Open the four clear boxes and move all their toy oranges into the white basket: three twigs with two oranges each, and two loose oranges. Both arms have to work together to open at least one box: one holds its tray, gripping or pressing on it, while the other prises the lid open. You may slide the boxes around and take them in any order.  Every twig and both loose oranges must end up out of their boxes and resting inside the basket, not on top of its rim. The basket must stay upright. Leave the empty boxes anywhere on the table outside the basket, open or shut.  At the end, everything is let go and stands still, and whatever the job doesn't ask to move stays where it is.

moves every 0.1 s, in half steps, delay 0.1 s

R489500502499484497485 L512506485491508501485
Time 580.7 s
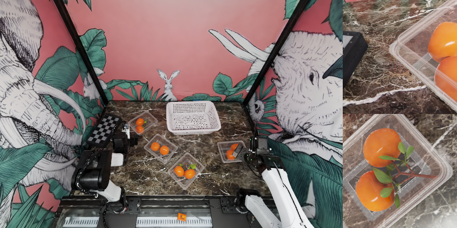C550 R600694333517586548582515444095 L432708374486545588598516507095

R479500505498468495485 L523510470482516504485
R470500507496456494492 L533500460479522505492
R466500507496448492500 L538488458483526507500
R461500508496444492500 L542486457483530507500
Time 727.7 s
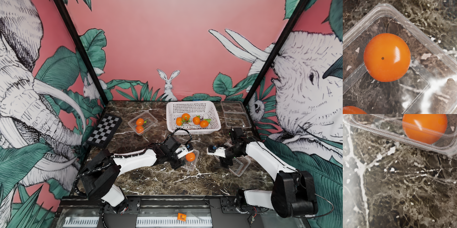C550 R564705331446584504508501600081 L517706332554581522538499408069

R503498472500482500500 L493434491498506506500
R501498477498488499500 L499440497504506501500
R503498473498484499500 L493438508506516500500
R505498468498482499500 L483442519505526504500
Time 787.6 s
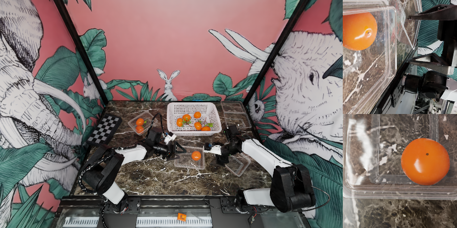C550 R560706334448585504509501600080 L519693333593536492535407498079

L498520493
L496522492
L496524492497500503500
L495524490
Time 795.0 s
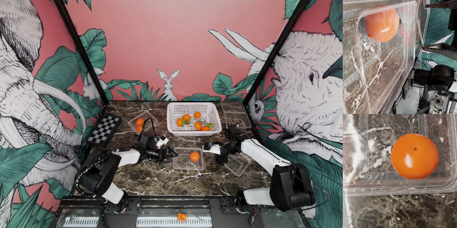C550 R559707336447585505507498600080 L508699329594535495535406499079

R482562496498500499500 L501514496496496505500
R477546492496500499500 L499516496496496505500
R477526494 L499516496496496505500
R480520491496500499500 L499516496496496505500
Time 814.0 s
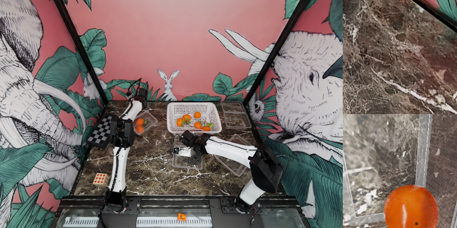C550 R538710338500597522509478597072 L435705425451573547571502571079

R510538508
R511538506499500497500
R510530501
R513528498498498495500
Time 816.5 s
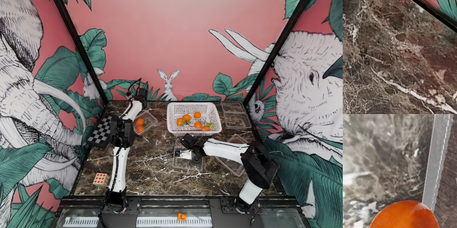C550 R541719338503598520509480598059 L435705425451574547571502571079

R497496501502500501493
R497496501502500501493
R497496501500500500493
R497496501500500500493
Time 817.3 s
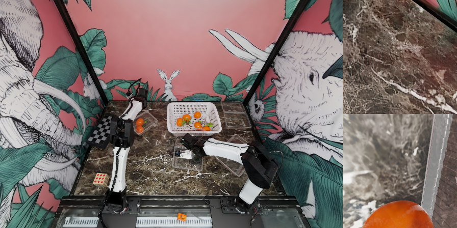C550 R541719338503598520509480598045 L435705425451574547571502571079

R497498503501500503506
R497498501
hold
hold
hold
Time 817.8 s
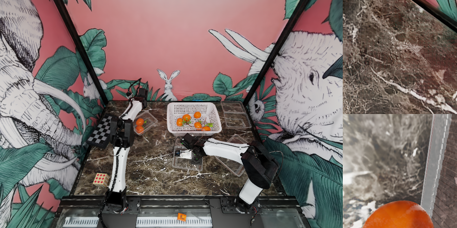C550 R541719339503598520509480598045 L435705425451574547571502571079

hold
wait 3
R508490490497500497500
R515480482494500494500
R519458475493502491500
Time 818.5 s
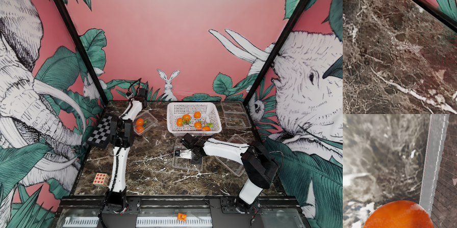C550 R541719338503598520509480598045 L435705425451574547571502571079

R520436473493502491500
R512414472494502494500
R509402467496502494500
R501388484500504500500
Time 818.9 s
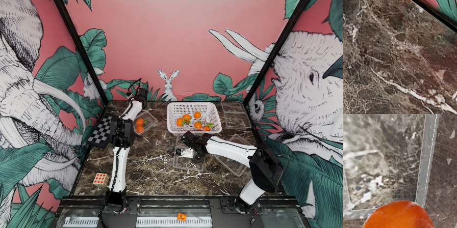C550 R542709336504598518509481598045 L435705425451574547571502571079

R496378499504506506500
R485372525511510512500
R479372542515512518500
R476380557517516523500
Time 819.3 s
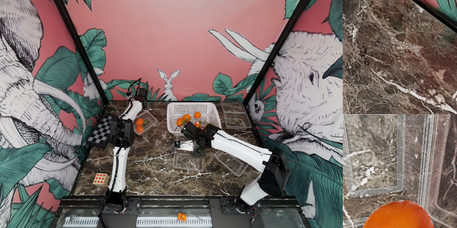C550 R537689339497597524512476596045 L435705425451574547571502571079

R478388571519518524500
R476408589519520525500
R469426602517520525500
R469464603514518522500
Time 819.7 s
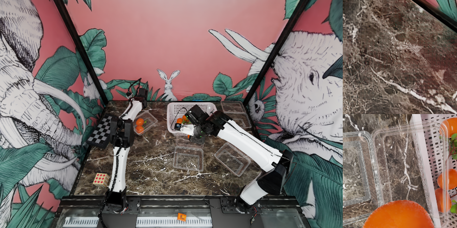C550 R533669351485591538524466591045 L435705425451574547571502571079

R466484598512516519500
R464494593512514521500
R467494571509510518500
R465498577512508521500
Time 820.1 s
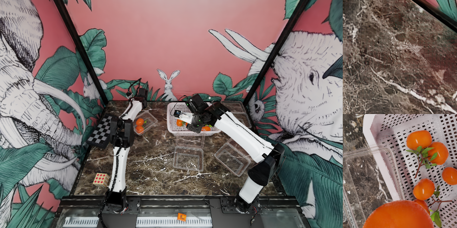C550 R530666366483587545535462586045 L435705425451574547571502571079

R461502582512508521500
R458506598515510524500
R460506586514510522500
R461512584514510522500
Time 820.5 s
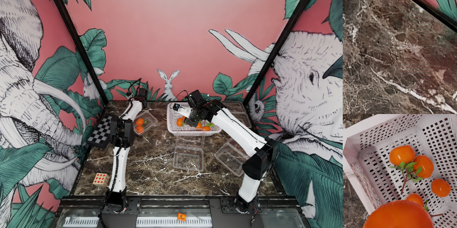C550 R527668377479584551541461582045 L435705425451574547571502571079

R459512588515510524500
R457516600516512527500
R465512583514510522500
R466518581514510522500
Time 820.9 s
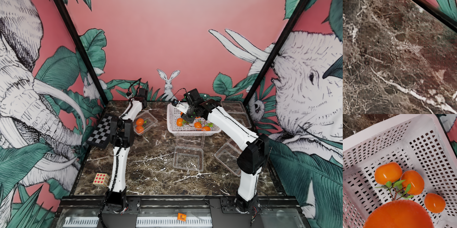C550 R524672387476580556548460578045 L435705425451574547571502571079

R465522583514508522500
R466530594516510522500
R468542599516512522500
R467548596516512522500
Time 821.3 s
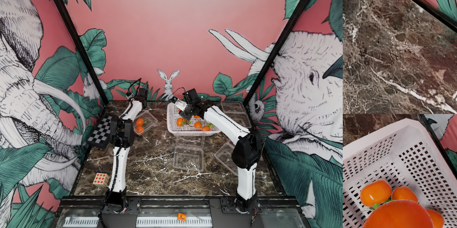C550 R521678398474576560554460574045 L435705425451574547571502571079

R467544595515510524500
R467548588516510522500
R471550585516510522500
R471552583516510522500
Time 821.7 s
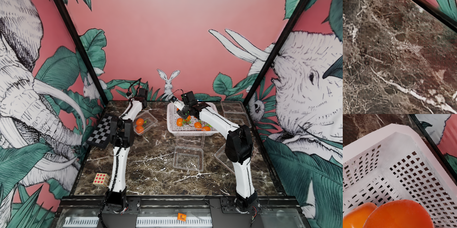C550 R519688409474572564560460569044 L435705425451574547571502571079

R473560573514508520500
R477566562513506517500
R481558550512504515500
R484554533507502511500
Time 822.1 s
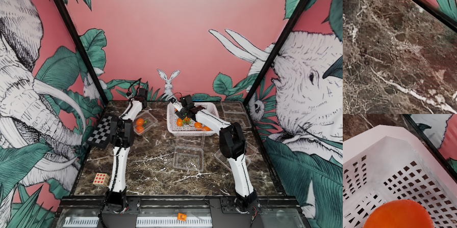C550 R517699417473568568565461565044 L435705425451574547571502571079

R489554519504502508500
R492554512
R495550509
R496548507499500504500
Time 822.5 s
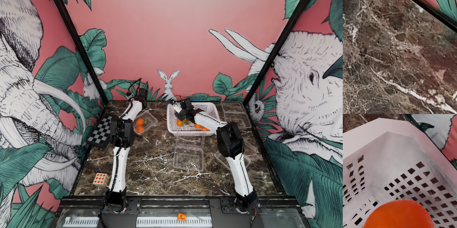C550 R516704419472567569566461564044 L435705425451574547571502571079

R496544507
R496542507497500503500
R496544505
R497546503
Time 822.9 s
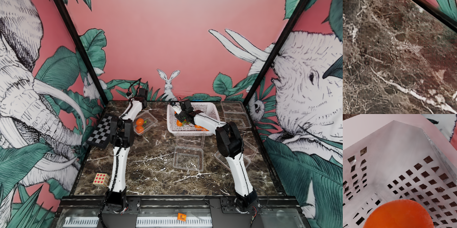C550 R516707419472567569566461565044 L435705425451574547571502571079

R499546502495500502500
R497542503
R498536506
R498534506
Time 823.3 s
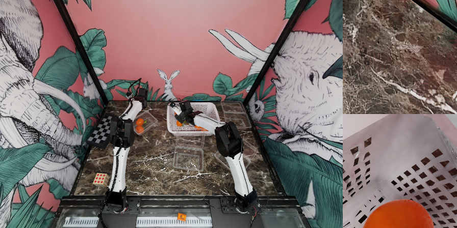C550 R516709418472568568565461565044 L435705425451574547571502571079

R498532506
R498532506
R498532506
R501530504
R504522501
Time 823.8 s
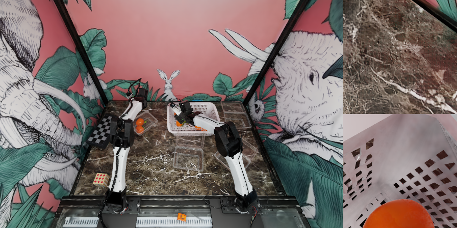C550 R515711419471567568566462565044 L435705425451574547571502571079

R505520498
R506520496
R506518496496502494500
R506516494496502494500
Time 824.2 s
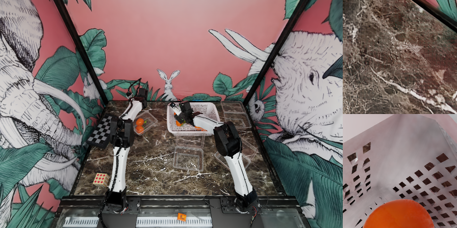C550 R515711419470566569567463565044 L435705425451574547571502571079

R506516494496502494500
R504516493495500496500
R504516493495500496500
R504516493495500496500
R504514493
R504514493
R504512495
R504512495
R504512495
R504512495
R504512495
R504512495
R504512495
R504510495
R504510495
R504510495
R504510495
R504510495
R504510495497500497523
R504512495497500497523
R505512491495500496514
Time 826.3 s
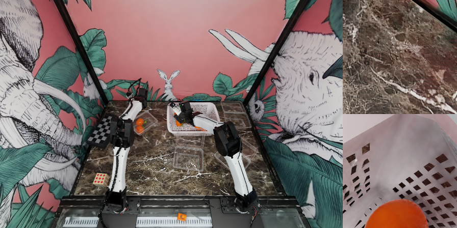C550 R515711420470566569567463564059 L435705425451574547571502571079

R506516487493500496500
R508504484490500492500
R511492481488500492500
R510460482490500492500
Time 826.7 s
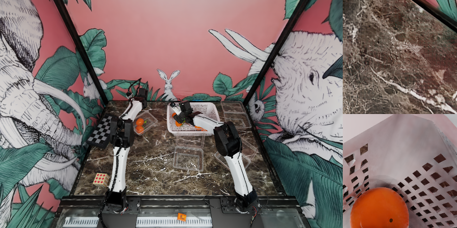C550 R515711419471567568567463565066 L435705425451574547571502571079

R506426487493500496500
R506398487502498501500
R503372492513498506500
R501366490521498512500
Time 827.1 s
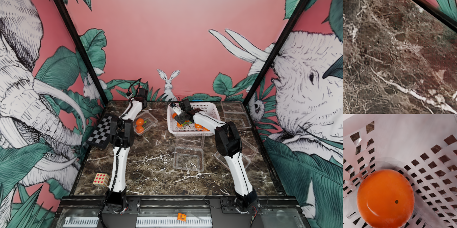C550 R518711415476576560565466569066 L435705425451574547571502571079

R501356490526498515500
R495358502530498517500
R482358521533498520500
R472352537538498524500
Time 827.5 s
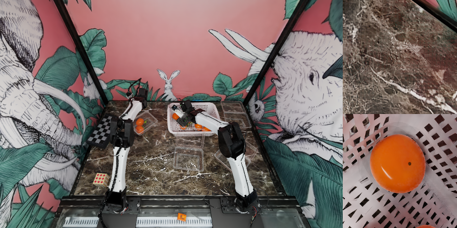C550 R522711408480581554563468571066 L435705425451574547571502571079

R472350539540498524500
R469348540542498525500
R469348542542498525500
R471354541540500524500
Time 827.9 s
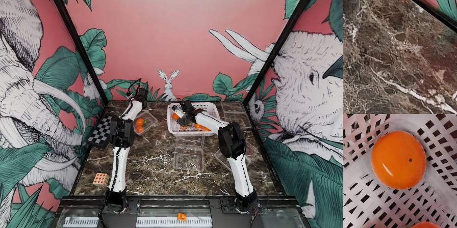C550 R523710408480581555563468571066 L435705425451574547571502571079

R472372537536500523500
R476404532530500519500
R482436528521500513500
R487468521514500509500
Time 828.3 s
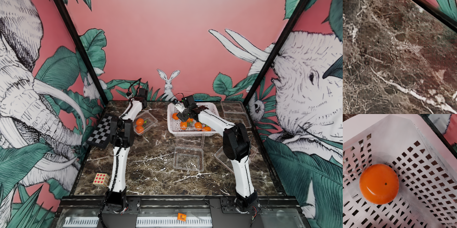C550 R520696411474572564565464567066 L435705425451574547571502571079

R491486514506500506500
R494494506
R497500503
hold
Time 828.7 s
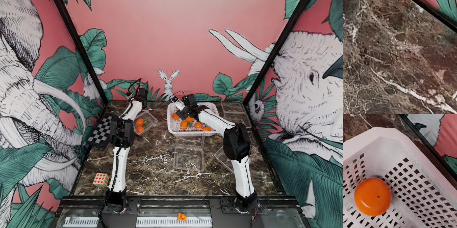C550 R519693414472568568566463565066 L435705425451574547571502571079

R500504500
R500506500
R500506500
R501508498
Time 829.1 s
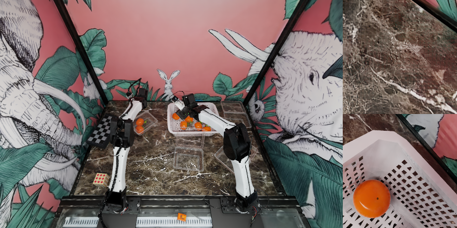C550 R519692414472568568566463565066 L435705425451574547571502571079

R501510498
R501512498
R501510498
R486490478504490495515 L498510506
R473468461510482491515 L494520513504500499500
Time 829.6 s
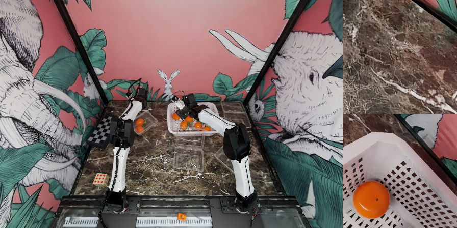C550 R519692414472567568567463564069 L435705425451574547571502571079

R477468462510482491508 L494520513
R468444451514478490500 L497534509
R468426447517476493500 L497548501
R480438455515482494500 L497548497
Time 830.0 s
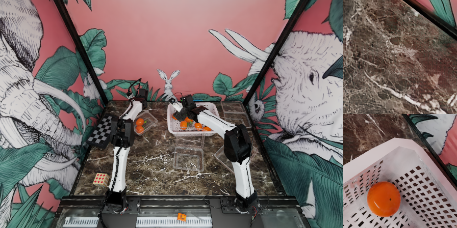C550 R515689409469567567560459569080 L435706428451572549571499571079

R477436450517480493500 L499544491496498501500
R475440445517478493500 L502532488
R481456456515482493500 L502524488
R477450450517480493500 L512518479
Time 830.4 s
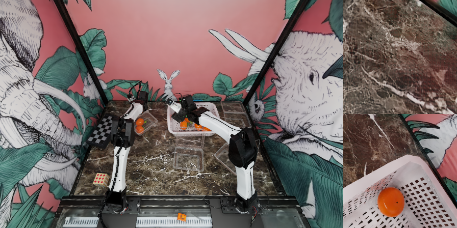C550 R511681402463564568552453572080 L435712427451573548571500571079

R475444445521478495500 L520508473
R473444431522474493500 L534502469498504499500
R468438426525472494500 L551500463496510494500
R473442425527472495500 L568500456493518491500
